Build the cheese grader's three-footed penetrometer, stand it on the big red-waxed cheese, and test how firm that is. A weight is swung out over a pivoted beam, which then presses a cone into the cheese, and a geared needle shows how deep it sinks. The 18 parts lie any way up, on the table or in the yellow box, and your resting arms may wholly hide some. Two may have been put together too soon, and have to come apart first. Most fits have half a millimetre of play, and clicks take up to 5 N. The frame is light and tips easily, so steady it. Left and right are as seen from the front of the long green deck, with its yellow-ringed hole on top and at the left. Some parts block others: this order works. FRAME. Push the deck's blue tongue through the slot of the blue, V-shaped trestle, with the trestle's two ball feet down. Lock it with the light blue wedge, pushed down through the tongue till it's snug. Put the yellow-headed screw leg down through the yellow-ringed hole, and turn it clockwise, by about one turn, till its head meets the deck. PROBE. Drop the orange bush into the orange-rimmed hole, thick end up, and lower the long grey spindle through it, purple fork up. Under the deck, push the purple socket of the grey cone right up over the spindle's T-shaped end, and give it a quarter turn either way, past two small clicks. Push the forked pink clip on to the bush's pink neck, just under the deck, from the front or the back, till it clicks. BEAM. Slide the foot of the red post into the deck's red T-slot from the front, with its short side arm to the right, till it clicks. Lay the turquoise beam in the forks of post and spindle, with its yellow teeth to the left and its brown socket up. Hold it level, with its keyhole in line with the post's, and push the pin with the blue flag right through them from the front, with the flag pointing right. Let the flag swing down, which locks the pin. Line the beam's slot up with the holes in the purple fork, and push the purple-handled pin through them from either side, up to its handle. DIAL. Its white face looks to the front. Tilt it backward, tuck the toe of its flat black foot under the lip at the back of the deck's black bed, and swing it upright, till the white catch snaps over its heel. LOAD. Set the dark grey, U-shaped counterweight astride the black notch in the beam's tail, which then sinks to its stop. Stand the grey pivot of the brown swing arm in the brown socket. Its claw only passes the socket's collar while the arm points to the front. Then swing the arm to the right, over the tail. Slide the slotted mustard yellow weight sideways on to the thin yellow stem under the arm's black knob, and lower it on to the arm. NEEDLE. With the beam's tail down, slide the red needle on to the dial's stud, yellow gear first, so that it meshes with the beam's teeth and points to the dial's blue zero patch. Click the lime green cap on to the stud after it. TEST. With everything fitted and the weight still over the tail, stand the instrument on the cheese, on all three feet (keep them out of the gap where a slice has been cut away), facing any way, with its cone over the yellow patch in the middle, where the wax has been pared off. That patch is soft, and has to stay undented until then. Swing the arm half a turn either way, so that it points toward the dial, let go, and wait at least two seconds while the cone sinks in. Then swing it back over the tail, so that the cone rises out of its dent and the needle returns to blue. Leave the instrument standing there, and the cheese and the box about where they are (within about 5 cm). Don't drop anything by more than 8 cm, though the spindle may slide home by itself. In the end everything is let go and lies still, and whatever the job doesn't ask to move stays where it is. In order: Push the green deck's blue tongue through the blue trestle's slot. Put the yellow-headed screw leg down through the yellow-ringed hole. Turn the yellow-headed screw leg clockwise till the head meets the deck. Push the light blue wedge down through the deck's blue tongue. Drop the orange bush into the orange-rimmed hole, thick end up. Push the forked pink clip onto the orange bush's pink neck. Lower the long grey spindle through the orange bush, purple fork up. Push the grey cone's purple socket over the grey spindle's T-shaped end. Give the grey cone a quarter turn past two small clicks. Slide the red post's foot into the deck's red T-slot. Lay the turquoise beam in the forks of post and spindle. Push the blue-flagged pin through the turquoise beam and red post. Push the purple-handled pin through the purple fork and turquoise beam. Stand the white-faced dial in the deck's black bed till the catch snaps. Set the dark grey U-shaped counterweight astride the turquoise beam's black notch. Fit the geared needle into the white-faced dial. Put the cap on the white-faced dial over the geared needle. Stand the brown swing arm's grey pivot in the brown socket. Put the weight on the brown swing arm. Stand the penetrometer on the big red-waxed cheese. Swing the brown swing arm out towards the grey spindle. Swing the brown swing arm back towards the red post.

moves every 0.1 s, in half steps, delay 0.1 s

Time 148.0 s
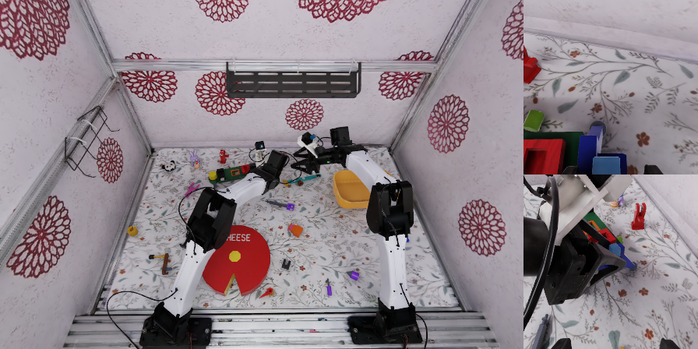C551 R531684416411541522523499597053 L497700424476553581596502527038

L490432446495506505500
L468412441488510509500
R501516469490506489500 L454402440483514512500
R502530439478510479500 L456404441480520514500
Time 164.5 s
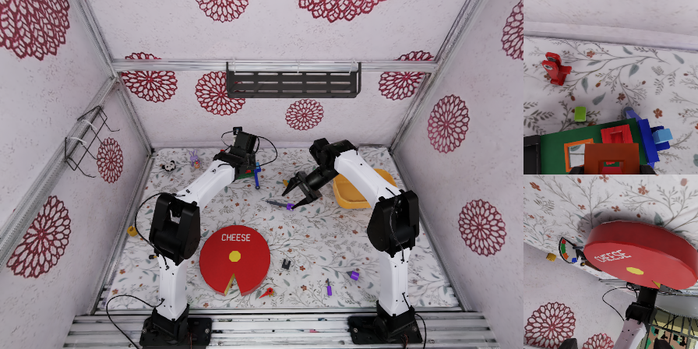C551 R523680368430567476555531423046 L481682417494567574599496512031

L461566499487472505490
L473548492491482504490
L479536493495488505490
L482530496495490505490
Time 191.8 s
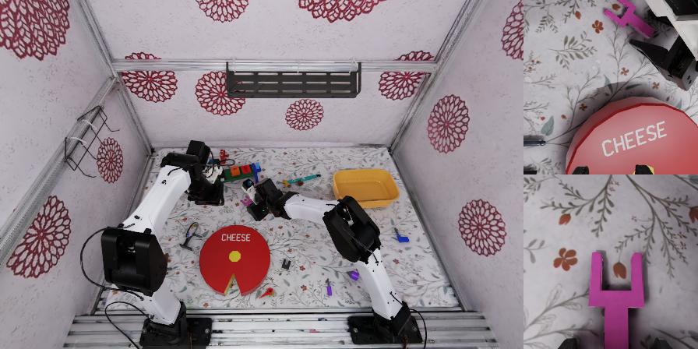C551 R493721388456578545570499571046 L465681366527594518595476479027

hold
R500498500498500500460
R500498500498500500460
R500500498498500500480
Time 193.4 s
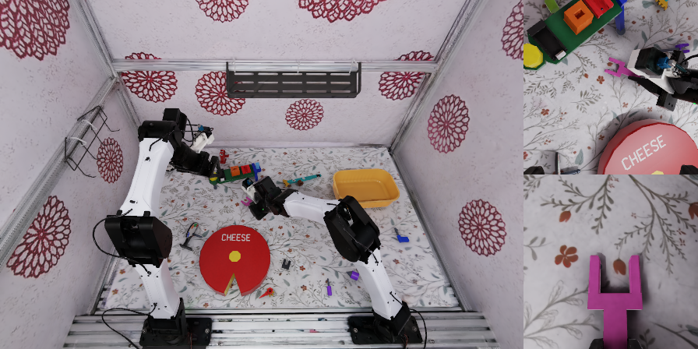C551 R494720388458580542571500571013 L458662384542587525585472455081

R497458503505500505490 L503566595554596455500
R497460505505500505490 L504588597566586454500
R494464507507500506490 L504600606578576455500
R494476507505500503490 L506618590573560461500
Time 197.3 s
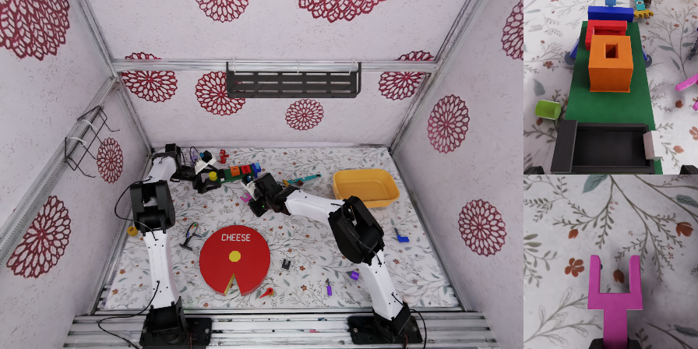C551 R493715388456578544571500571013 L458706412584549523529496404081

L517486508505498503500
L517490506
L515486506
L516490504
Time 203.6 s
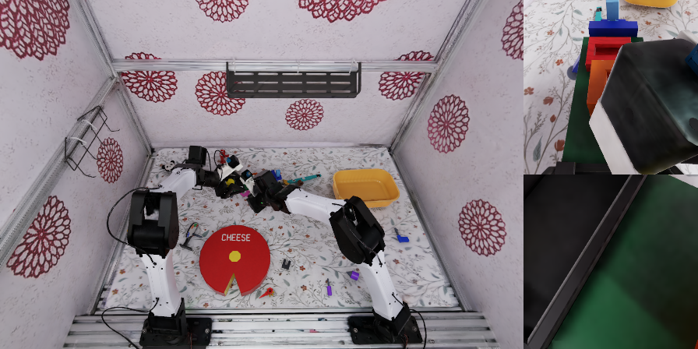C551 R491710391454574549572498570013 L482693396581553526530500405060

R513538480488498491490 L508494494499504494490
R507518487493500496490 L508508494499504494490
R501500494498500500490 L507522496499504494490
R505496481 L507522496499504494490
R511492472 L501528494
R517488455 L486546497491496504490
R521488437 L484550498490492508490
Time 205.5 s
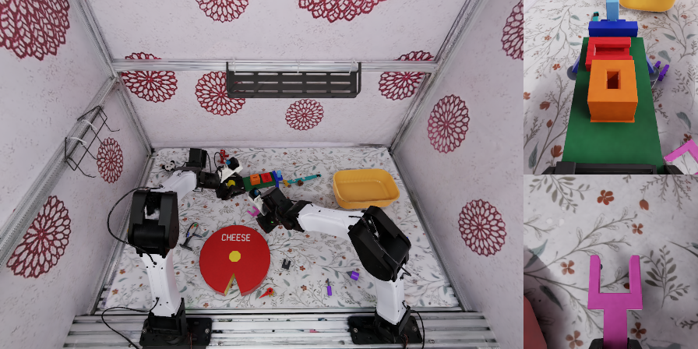C551 R501712371459580543571498571013 L483695395583550525529501404060

R486448509513502513490 L505496497
R485450511513502513490 L504496499
R485450513513502513490 L502496499
R485448513513502513490 L502496500
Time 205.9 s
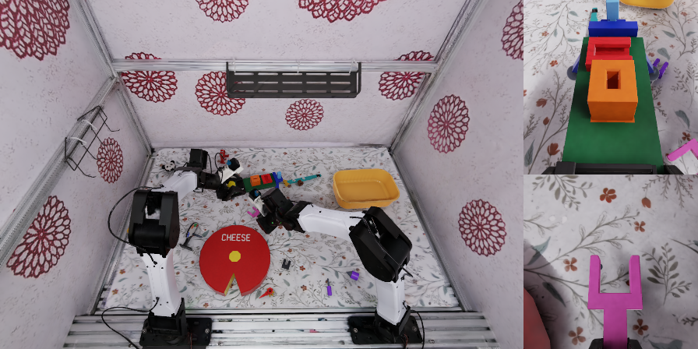C551 R501712370458580543570498571013 L483696395582551525529500404060

R485452513513502513490 L502496500
R489466512510502511490 L502496500
R494486509504502507490 L502496500
R499502504 L502496500
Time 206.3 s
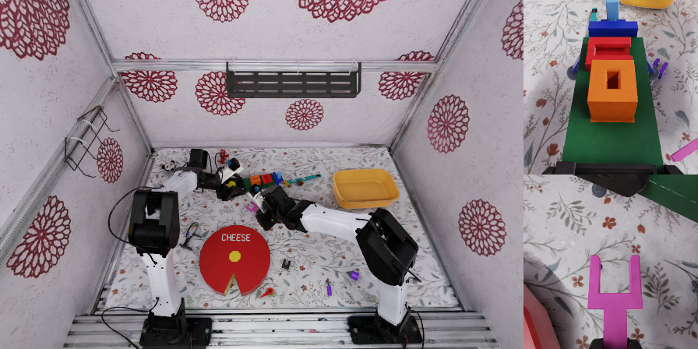C551 R499705371454575547571498571013 L483696395582551525529500404060

R502508500 L500496500
R502508500 L500496500
R502506500 L502496500
R502506500 L502496500
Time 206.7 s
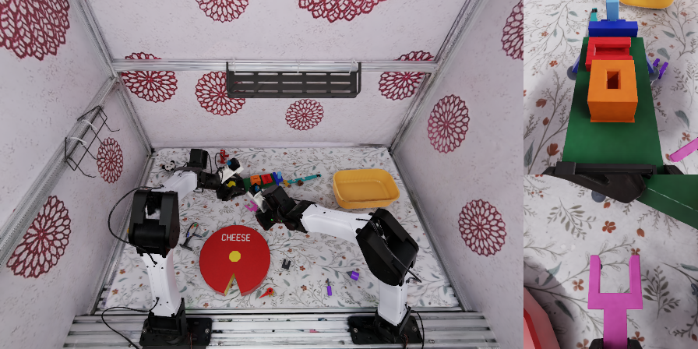C551 R499705371454574548571499570013 L483696395583551524528500404060

R502506500
R502506500
R500506500
R500506500
R500506500
R500504500
R500504500
R500504500
R500504500
R500504500
R500504500
R500504500
R524488477499506498490
R549472456498514500490
R570454446496540499490
R571424451500564502490
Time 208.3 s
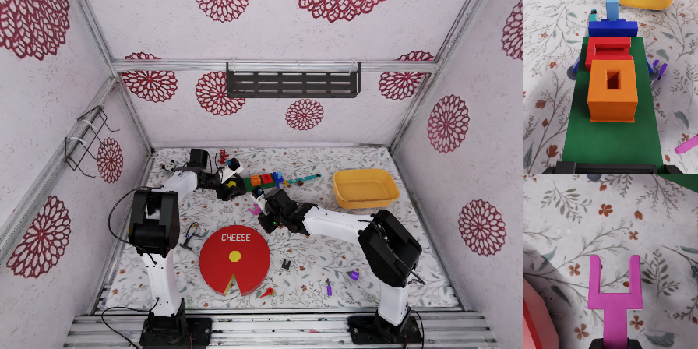C551 R504707368457577547574499568013 L484695395583551524528500404060

R530430493506576508490
R509464525507580506490
R490496551505566503490
R482514559506548501490
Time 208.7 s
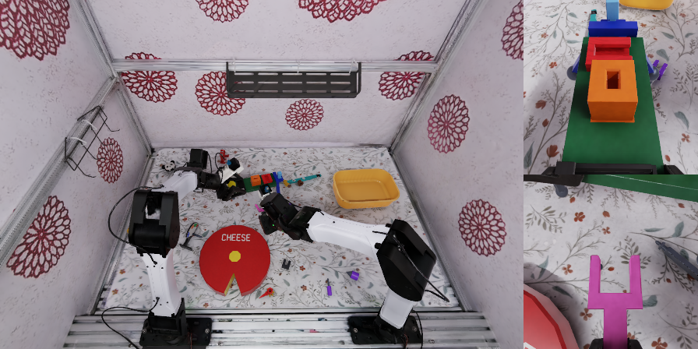C551 R505698366470575559590502543013 L484695395583551524528500404060

R492512552504530499490
R495496546504518499490
R501482533504510499490
R503478521504508499490
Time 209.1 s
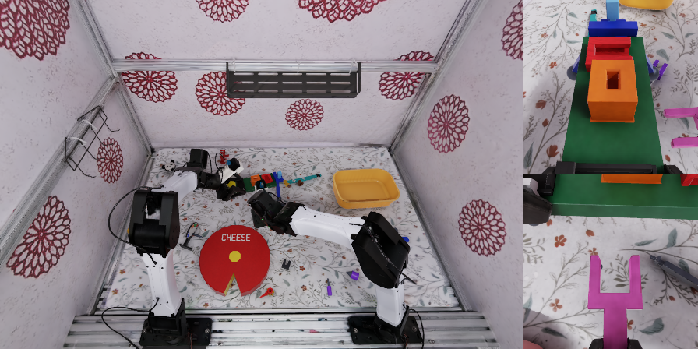C551 R501702373478575563595502530013 L484695395583551524528500404060

R513486513502508499490
R514492509503506497490
R514494509503506497490
R512494509503506497490
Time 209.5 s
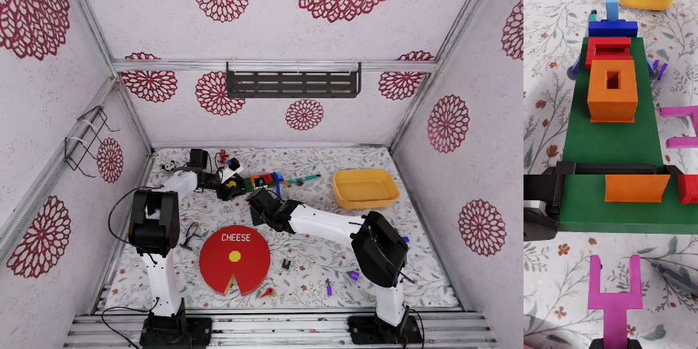C551 R501700374479574564595502530013 L484695395583551524528500404060

R510494509
R507494506
R503494505
R500496502
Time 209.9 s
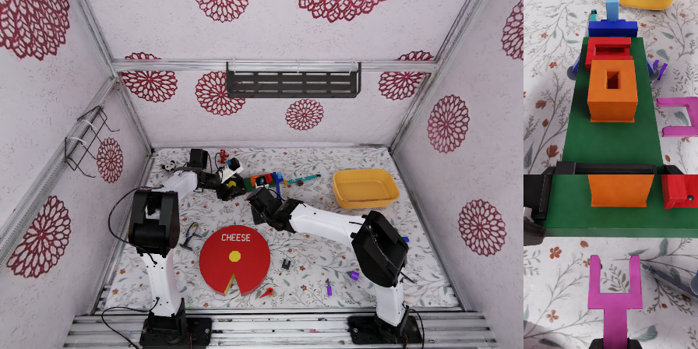C551 R502700375481574565596500527013 L484695395583551524528500404060

hold
hold
hold
hold
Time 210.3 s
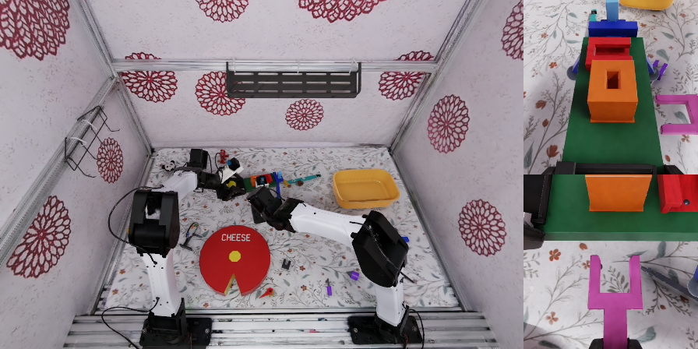C551 R502699375481574565596500527013 L484695395583551524528500404060

hold
R499500506504500501490
R497500512508500502490
R496500518508500502490
R493502521508498502490
R495504519
R493500521
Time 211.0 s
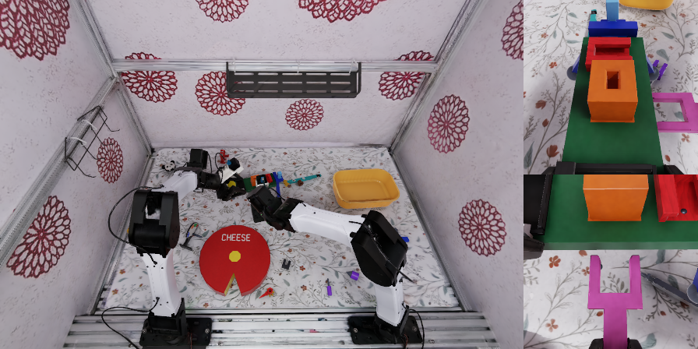C551 R502699377481572567597501526013 L484695395583551524528500404060

R491492522
R489488520
R491492514
R494496507
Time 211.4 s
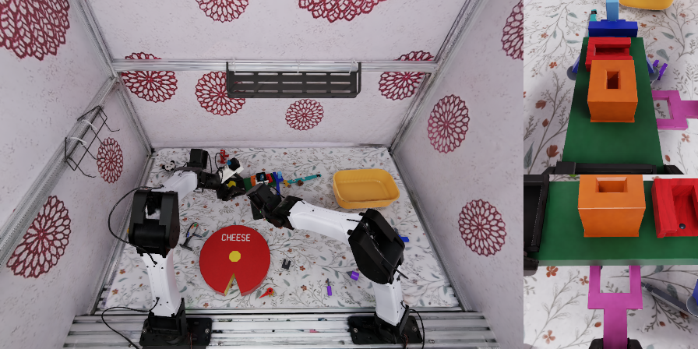C551 R501699379482571568597501526013 L484695395583551524528500404060

R495500505
R495500503
R495500503
R495500503
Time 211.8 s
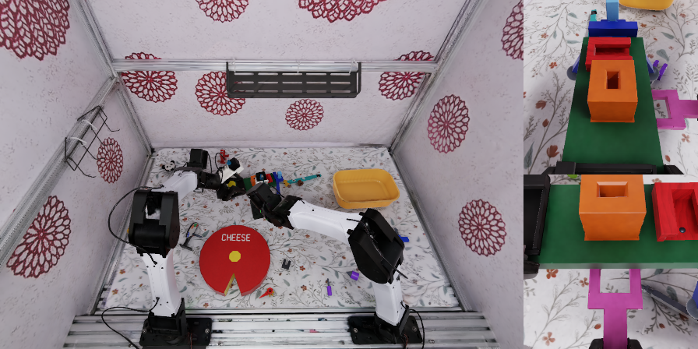C551 R501699380482571568597500526013 L484695395583551524528500404060

R495498503
R495498503
R496498501
hold
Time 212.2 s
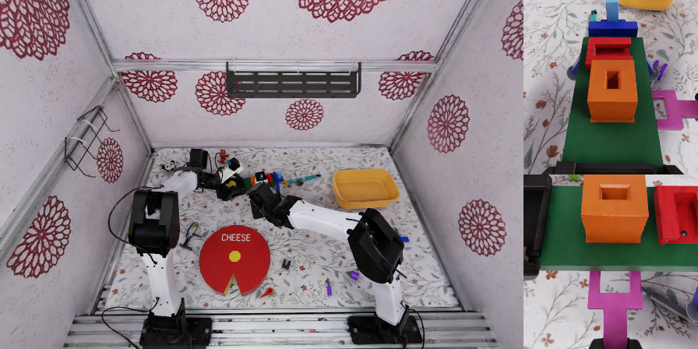C551 R501699380481571568596500527013 L484695395583551524528500404060

hold
hold
hold
hold
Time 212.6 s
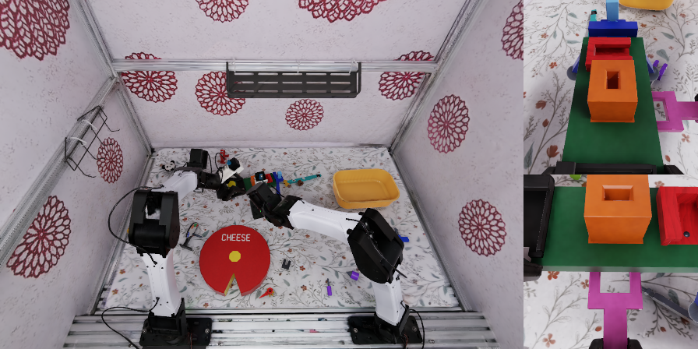C551 R501699380481571568596500527013 L484695395583551524528500404060

hold
R499500504
R497500505498502501490
R496500507
R499500506
R503502505
R503502507
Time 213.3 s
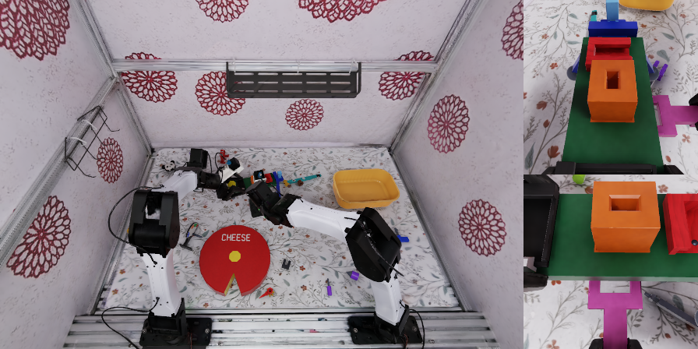C551 R500699381480571568596501528013 L484695395583550525528500404060

R502502509
R504502511
R504502507
R505502505 L499502496
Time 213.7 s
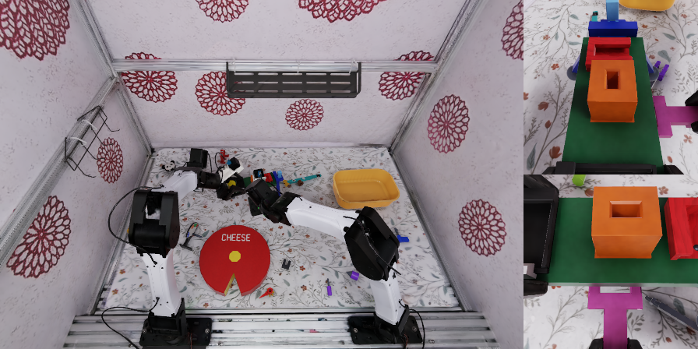C551 R499698383480571567596501527013 L484695395583550525528501404060

R505502503 L499502496
R505502503 L499502496
R505502503 L499502496
R505502503 L499502496
R505502503 L499502496
R505502503 L499502496
R505502505 L499502496
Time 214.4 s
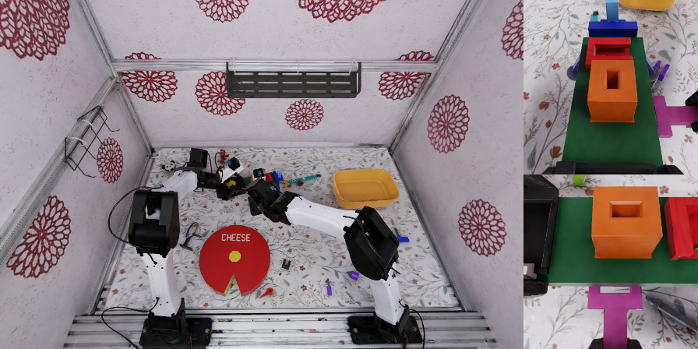C551 R499698383480571567596502528013 L484695395583550525529501404060

R505502505
R505502505
R505502503 L501502496
R505502503 L501502496
R505502503
R505502503 L501502496
R505502503
R505502503
R505502503
R505502503
R503502503
R503500497
R500500490500500500490
R501500488
R502500484
R503500480
R506500481
R512500482
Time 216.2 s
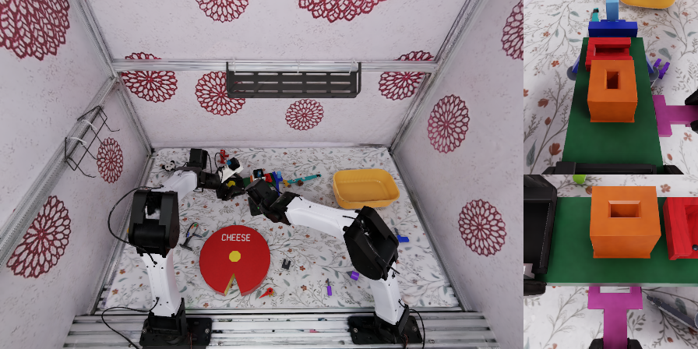C551 R499699382479572567596502528013 L483696395582551525529500404060

R512496482 L502496499
R512496482 L504496499
R508494481 L503494503
R506494481 L503494507
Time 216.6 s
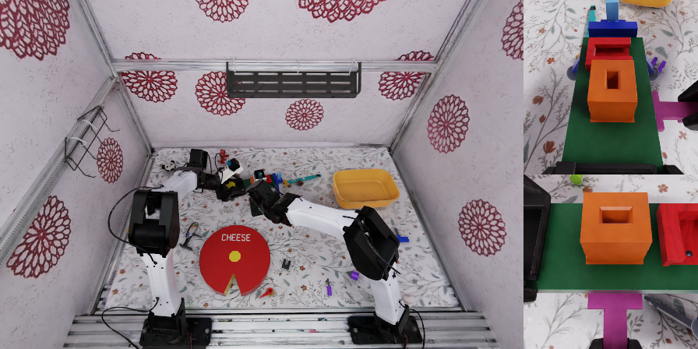C551 R500700383480571568596502527013 L483696394582552524529498404060

R505494479 L500494508
R505494479 L500494508
R505494481 L500494508
R504496482 L498496508
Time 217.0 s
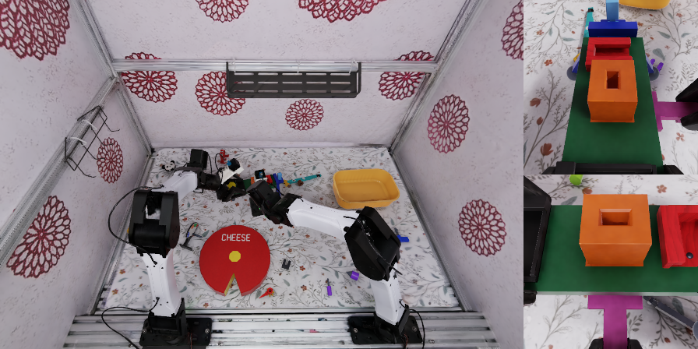C551 R500699382480571568596502527013 L484696394583551523528497404060

R499498485 L495498511
R499500487 L495500511
R496500489 L495500511
R494502490 L496500509
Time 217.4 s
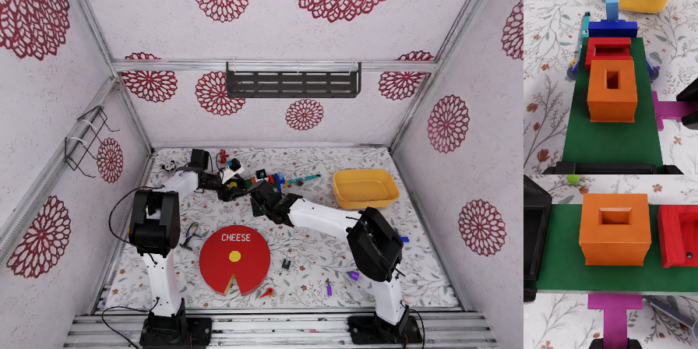C551 R501699382480571568596501527013 L485695393584550522527498404060

R496502493 L494500507
R495504495 L494502507
R495504495 L495502505
R495504495 L495502505
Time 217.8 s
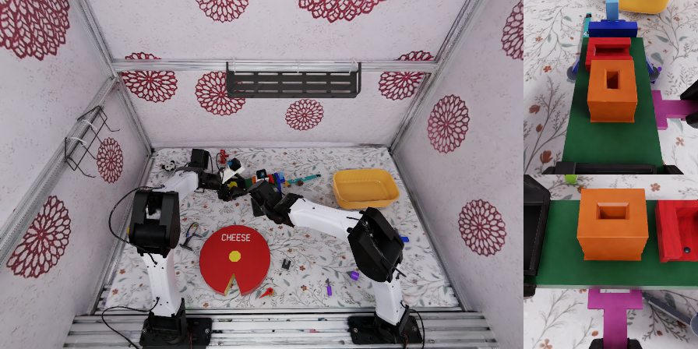C551 R502698382481571568597501526013 L485695394584550523527499404060

R495502497 L495502505
R495502497 L497502503
R495502497
R494502499
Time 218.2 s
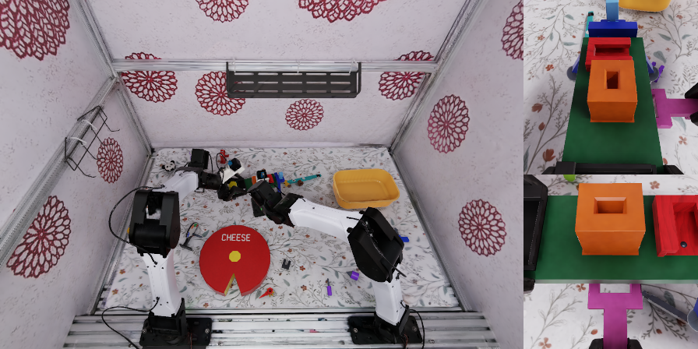C551 R502699381481572567597501526013 L485695394583550524527500404060

R492496500
R490490506
R492490506
R492490508
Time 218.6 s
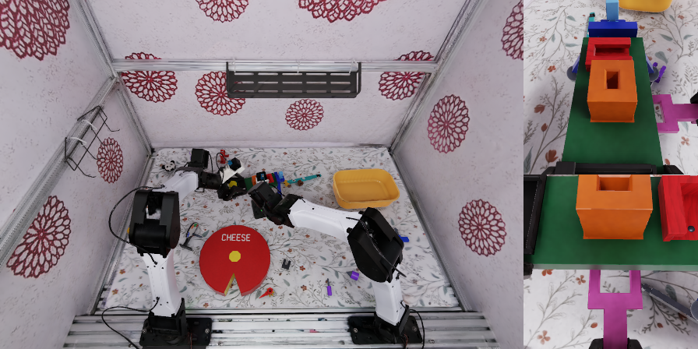C551 R502700380481573566596500527013 L485695395583550524527501404060

R492490508
R492484508508502502490
R491480510512502503490
R491482510512502503490
R496484509510502502490
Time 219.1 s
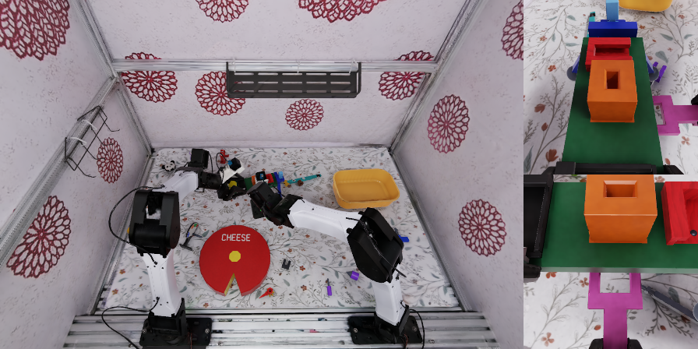C551 R501699380480572567596501527013 L485695395583550524528501404060

R502488509506504499490
R504490507506504499490
R504490507506504499490
R504492507506504499490
R504490507504504499490
R504492507
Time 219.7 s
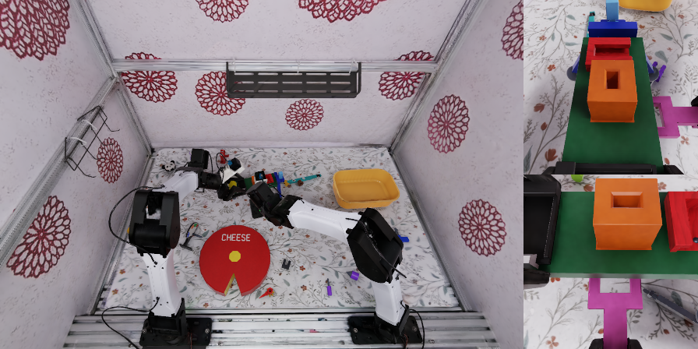C551 R500699380480571568596501527013 L485695395583550524528500404060

R504492507
R504492507
R504492507
R503492507
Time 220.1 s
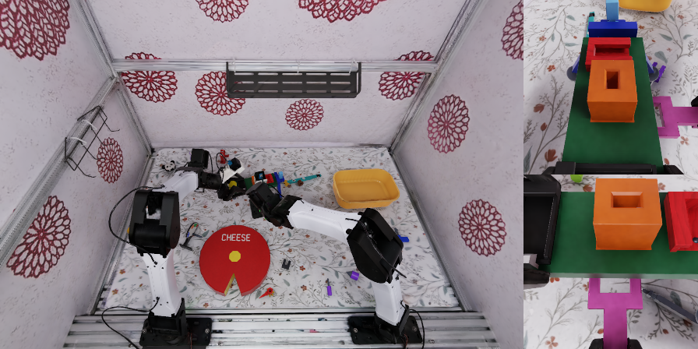C551 R500699380480570568596501527013 L485695395583550524527500404060

R503494507
R501494504
R499494504
R499494504
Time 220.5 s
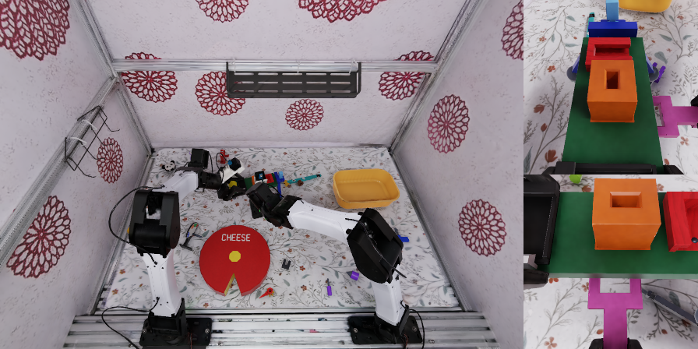C551 R500698380481570569596500527013 L485695395583550524527500404060

R497494503
R497494503
R499494504
R498494501
R498494501
R500494502
R498494501
R498494501
R498494501
R498496501
R497496503
R499494506
R500490510
R499490514
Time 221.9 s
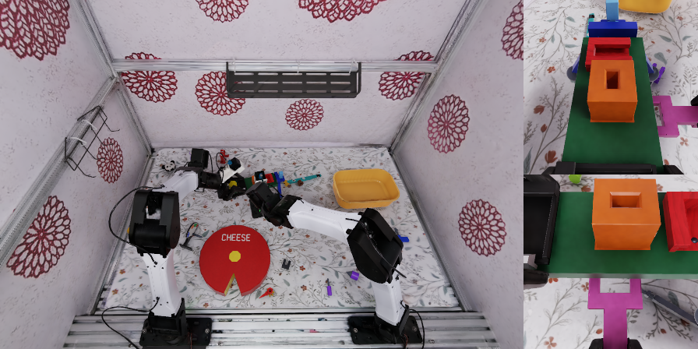C551 R501698380481570568596500526013 L485695395584550524527500404060

R496492518 L498504500
R495494523 L498504500
R494496525 L498506500
R494498525 L499508498
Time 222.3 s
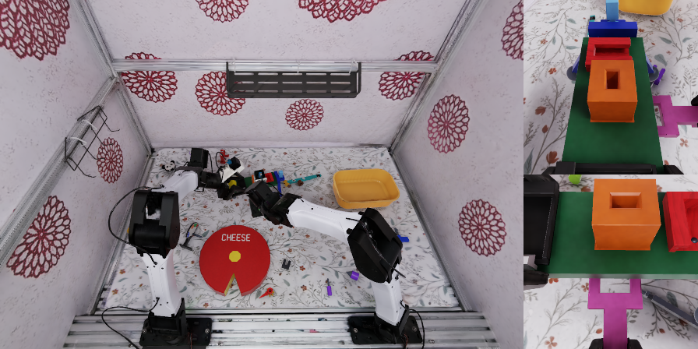C551 R500697381482571568596499526013 L484694395584549524528500404060

R497498522 L501508496
R499496520505502503490 L503508497
R499496520505502503490 L503506497
R499496520505502503490 L501506496
R499496520505502503490 L501506496
R499496520505500503490 L501506496
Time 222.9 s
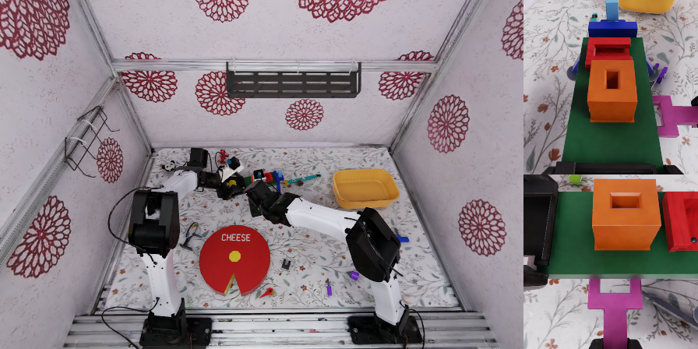C551 R500698381482571568596499526013 L484694395583550525528501404060

R498494516 L501506496
R497494512 L501506496
R497494505 L499504496
R495494503 L501504496
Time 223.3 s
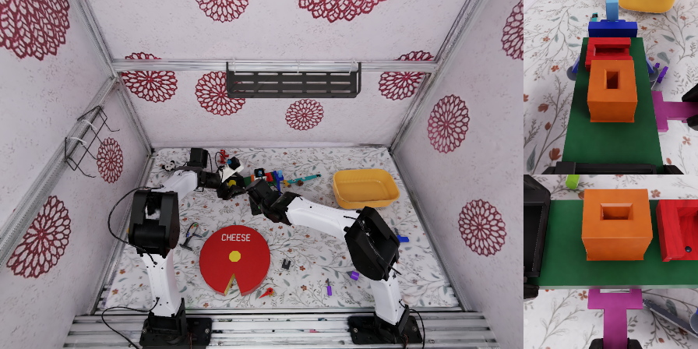C551 R500698383482570569597499526013 L484694395583550525528501404060

R495494503 L499504496
R495494503 L501504496
R495494503 L501504496
R496494501 L501504496
R496494501 L499504498
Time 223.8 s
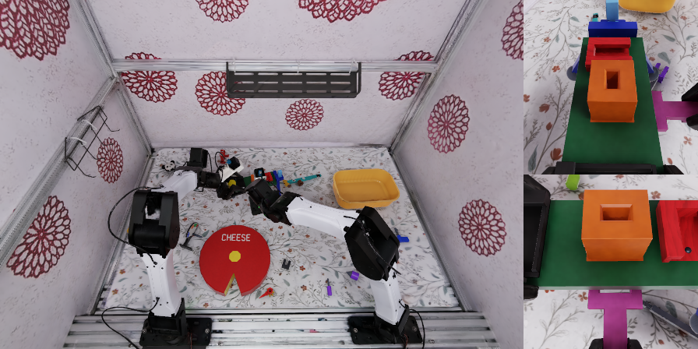C551 R500698383482570569597499526013 L484694395583550525528501404060

R496496501 L499504498
R498496500 L500504498
R498496500 L501506496
R498496500 L500506498
R498496500 L500506498
L500504498
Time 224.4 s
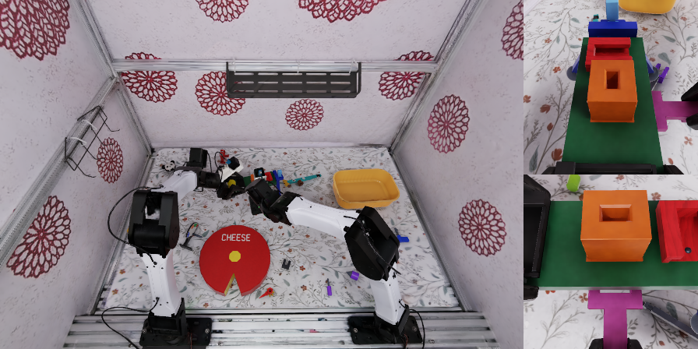C551 R500698384482570569597499526013 L484694396583549525528502404060

L500504498
R495496505 L500500502500500500490
R491496510503498503490 L499496506502500499490
R491496514 L499496504
R490496518 L499496504
R492486527507500506490 L509498490495504495490
R490474535510502509490 L518500473490508491490
R490464545514506511490 L527502461482512490490
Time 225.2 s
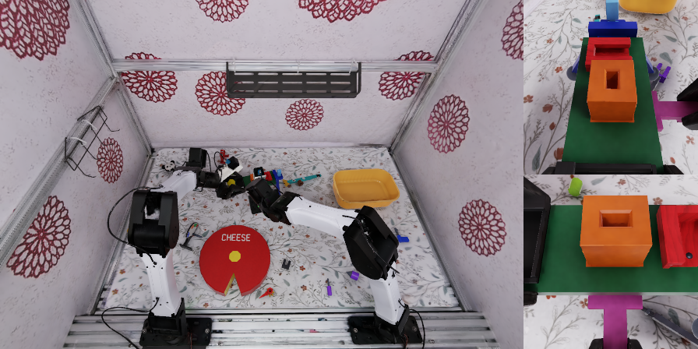C551 R500698385481569570596499527013 L483694396583549526528502404060

R489452557519508515490 L535504448476514486490
R489452557517508514490 L532502452478514487490
R488454553517508514490 L530502458480512489490
R489452555517508514490 L530502458478512489490
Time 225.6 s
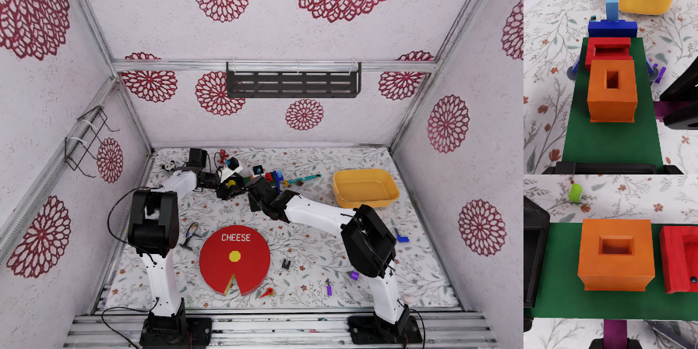C551 R499698388481568571596499527013 L484694395584549524527502404060

R490454553515508514490 L528502457478510489490
R491454549515508514490 L528502457476510488490
R491454547515508514490 L531504454476512488490
R496462536510506511490 L529502464480510489490
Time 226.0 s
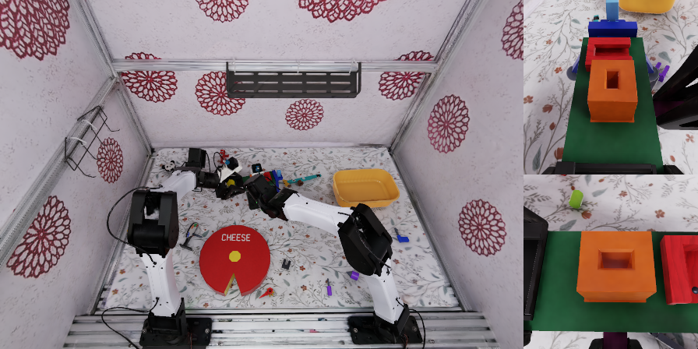C551 R498698389480567571596499527013 L483694396583549526528503404060

R498470528508504508490 L523500470483508492490
R499474522504504507490 L520500476485506492490
R498480518503502505490 L519498482487504493490
R499484514 L515498487491502496490
R500488510501502502490 L512498493493502496490
R501492506500500502490 L509498496495500497490
R501496502498500501490 L506496501496500499490
R502498500 L505496503
L505496503
L506496501
L506496501
L506496501
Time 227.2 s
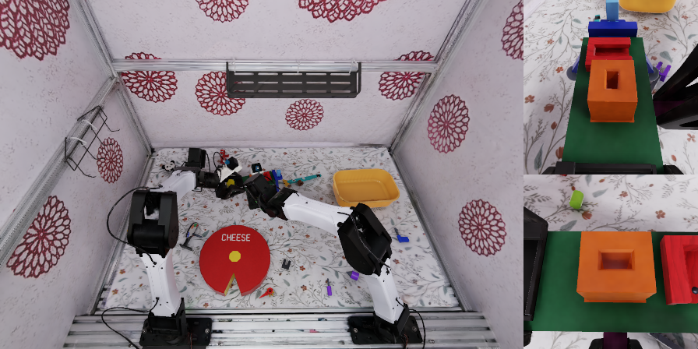C551 R498698390480567571596499527013 L483694396583549526528504404060

L505496503
L506498501
L508498502
L508500500
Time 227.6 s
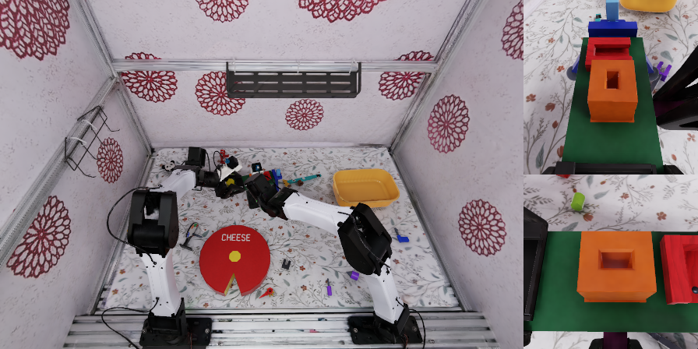C551 R497697390480567571596500527013 L482694396583550526528503404060

L506500499
L504500499
L504500499
L504498499
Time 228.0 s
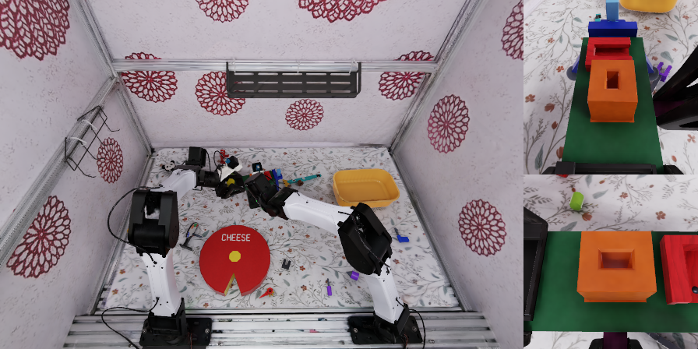C551 R498697390480567571596500527013 L483694396583550526528503404060

hold
hold
hold
hold
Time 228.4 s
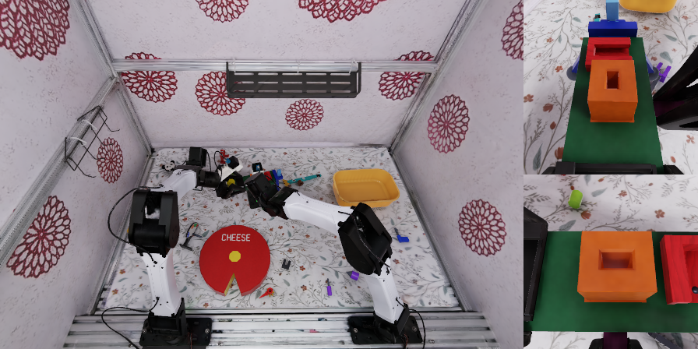C551 R498698390480568571596500527013 L483694396583550525528502404060

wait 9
R496494501502500500516 L499496504
R495492503503500503516 L496496507
R496494501504500501513 L496494507
R499512494 L498484508507502497490
R509546478486496489500 L496464518517500498490
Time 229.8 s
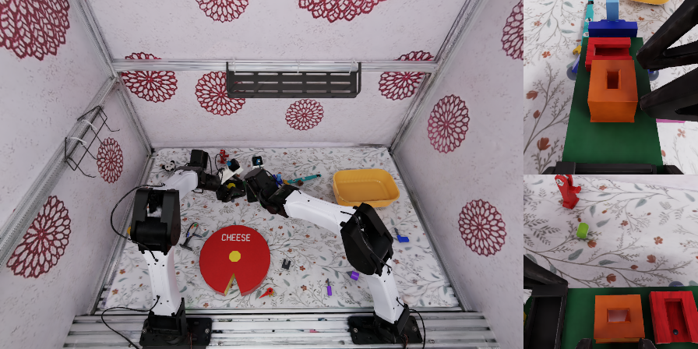C551 R496689394477559577597505525028 L483699394583552520528493404060

R514574468477496482500 L494454525523500497490
R516588465474494480500 L494452527525500498490
R517588463474494480500 L494452527525500498490
R517588463474494480500 L494454527525500498490
